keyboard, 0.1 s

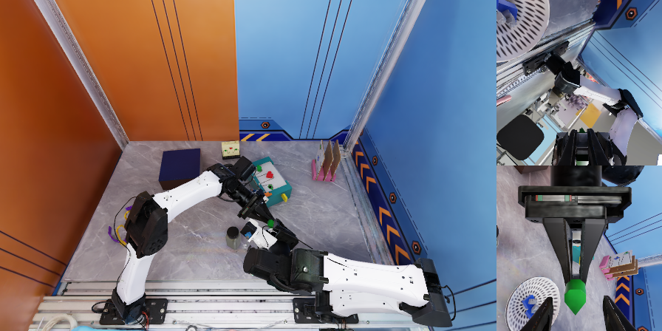R 76 660 317, -6 43 90, 58 -72 38, 47. L 68 678 355, 76 33 -57, 59 -71 38, 9. Camera 879, 0 76 65, 100 0 0

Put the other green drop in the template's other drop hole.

R> f1 w1 L> x9
